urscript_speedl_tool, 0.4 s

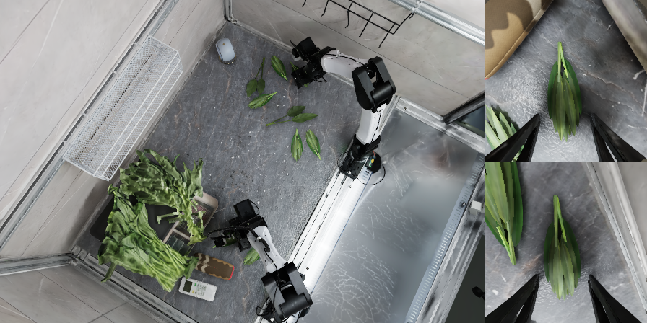R 254 1298 638, -9 98 16, 88 0 47, 71. L -17 1296 5, -31 94 -14, -39 1 92, 73. Camera 1312, 0 98 22, 100 0 0

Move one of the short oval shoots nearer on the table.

speedl(in_tool([-0.001, 0.002, 0.002, 0.00, 0.00, 0.00]), a=5) # right
rq_move(116) # right
speedl(in_tool([0.002, 0.001, 0.000, -0.01, 0.01, 0.00]), a=5) # left
rq_move(63) # left
